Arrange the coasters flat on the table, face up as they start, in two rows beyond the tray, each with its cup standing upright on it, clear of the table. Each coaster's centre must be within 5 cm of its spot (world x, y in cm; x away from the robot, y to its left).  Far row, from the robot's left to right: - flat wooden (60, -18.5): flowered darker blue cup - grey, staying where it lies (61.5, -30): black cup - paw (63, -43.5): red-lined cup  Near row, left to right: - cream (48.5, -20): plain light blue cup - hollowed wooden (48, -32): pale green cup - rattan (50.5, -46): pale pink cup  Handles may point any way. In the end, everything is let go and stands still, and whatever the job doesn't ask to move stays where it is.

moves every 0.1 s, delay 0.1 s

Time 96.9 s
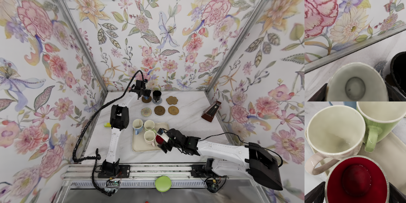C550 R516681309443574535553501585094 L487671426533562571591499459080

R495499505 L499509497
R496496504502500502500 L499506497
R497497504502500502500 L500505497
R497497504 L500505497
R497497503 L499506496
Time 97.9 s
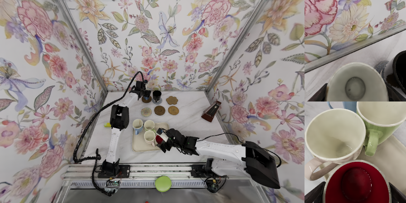C550 R514681310442573536553501585094 L487673426533561572591499459080

L499503496
L500503496
L499503496
L499503496
L499503496
L500503496
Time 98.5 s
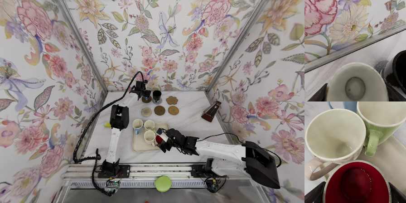C550 R514681310442573536553500585094 L487673426533561572591499459080

L500503497
L499503497
L499503498
L500503498
L500503499
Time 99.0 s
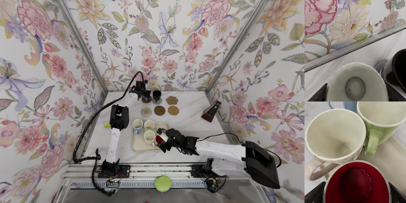C550 R514681310442573536553500585094 L487673425533562571591499458080

L500503499
L500503499
L500503499
L500503499
R500500500500500500467 L500503499499500500515
R500500500500500500467 L500502499499500500515
R500500500500500500478 L500502500499500500513
R500500500500500500478 L500498503
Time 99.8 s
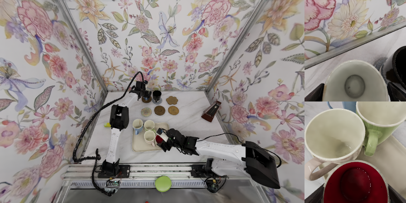C550 R514681310442573537553500585084 L486674424533564569591499458094

R501495500500500500478 L500493501503500499500
R501491500 L499490499503500499500
R503485500 L497487495503500499500
R504480500 L497479494505500499500
R506474501 L496474493506500499500
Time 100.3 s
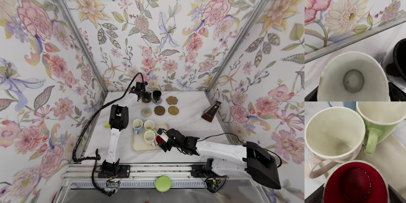C550 R516681309443574536553500585084 L485676420532567567591498458094

R507467504 L496471493507500499500
R512461511502501504490 L495472491506500499500
R515455516503502506490 L495474488506500499500
R517456525504504507490 L495476484504500499500
R519459530504505507490 L495477481503501499500
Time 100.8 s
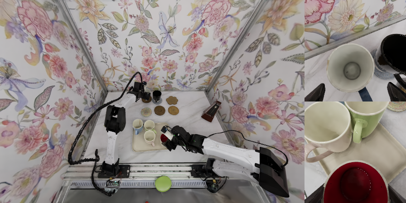C550 R525676312448577536557500582084 L483669413533566568591498458094

R513466526504504506490 L497480486503501500500
R509470530505503506490 L498484483502503500500
R505471535505503506490 L499490480500504501500
R505470543506504507490 L499495474498505502500
R500471537506504507490 L500495482499504502500
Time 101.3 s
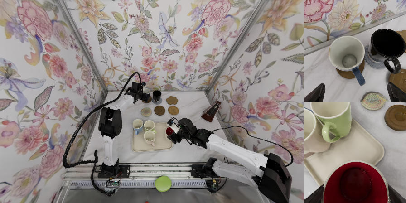C550 R534673322452578540565501576084 L482665405534567566590498456094

R498473538506503507490 L500496479498504502500
R496473542507504507490 L500498476497504502500
R496473550507505507490 L500501468496505503500
R496472544508504507490 L500499476497504502500
R494471546509504507490 L501498476497505502500
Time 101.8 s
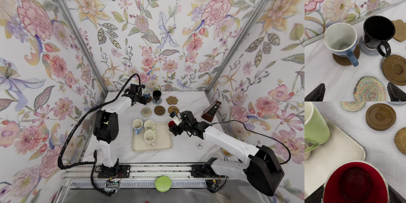C550 R540674336458580543573501568084 L480664394535571561587499451094

R493471549510504507490 L501500474497505502500
R495471557510506507490 L499503467495506503500
R494471549510505507490 L500502474496505502500
R494471549510505507490 L500499475497505502500
R494471552510506507490 L498500474497506503500
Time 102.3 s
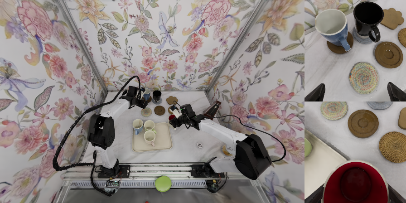C550 R542674349461579547578501563084 L480663384536575556585499447094

R497472559510508506490 L497502467495506504500
R496472551510507506490 L499500475496505503500
R497472550510507506490 L498499474496505503500
R498472553510508505490 L497501472496506503500
R500473561509510505490 L495503466494506504500
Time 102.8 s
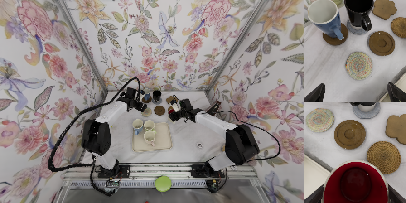C550 R543674363464579550582501557084 L478663373536579550582499442094

R500474551509509505490 L497502474495505503500
R501474550509510505490 L497500474495505503500
R502474550508510504490 L497501472495506503500
R502473559508511504490 L496501465494507504500
R503474549508510504490 L497500472495505503500
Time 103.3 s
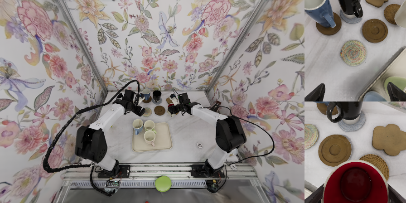C550 R543673380469577555587501549084 L475661362536582544578500437094

R505476547507510503490 L497500472495505503500
R506477547506511503490 L497503471494506504500
R505477555506511503490 L496505465493506505500
R506477546507510503490 L497504472494505504500
R508479544506510503490 L496507473494505504500
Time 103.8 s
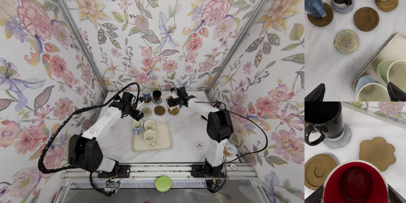C550 R545672396475576559592500540084 L474659351535585538574500433094

R509481545506511503490 L494511473494505504500
R508481551506511503490 L493515471494505504500
R508481543506510502490 L494512476495504504500
R508485535505509502490 L496510481496504503500
R508488529505508502490 L496511484496504503500
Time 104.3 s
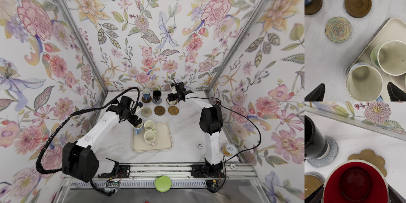C550 R548674409481577561595499531084 L471662342534588533571499429094

R507489528506507502490 L496514484496504503500
R507489527506506502490 L496513485496503503500
R507486525506505502490 L497510489497503503500
R505481522507505503490 L498507493498502502500
R504480519508504503490 L498507494498502502500
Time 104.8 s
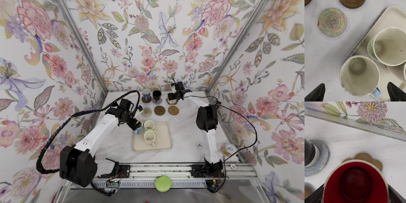C550 R550678415484578561596499527084 L470665337533590529568499427094

R503481517508503503490 L498508493498501502500
R503484518508503503490 L498508493
R503486519508503503490 L498508493
R503486520508503503490 L498508495498501502500
R501482520509503503490 L498506497
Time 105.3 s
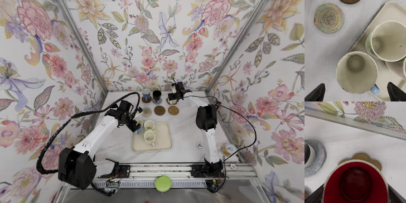C550 R551680415484578560597499526084 L469666334532591528567499426094

R501482518508502503490 L499505499
R500482517508502503490 L499505499
R501482516508502503490 L499505499
R501482516508502503490 L499505499
R501482516508502503490 L499505499
R500482514507502502490 L499505499
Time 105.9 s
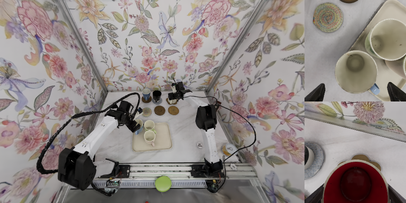C550 R551680417484577562597500526084 L469667334532591527567499426094

R499483511506502502490 L499504500
R498486507505501501490 L499504500
R499492504503501501490 L500503500
R500496501 L500503500
R500498499
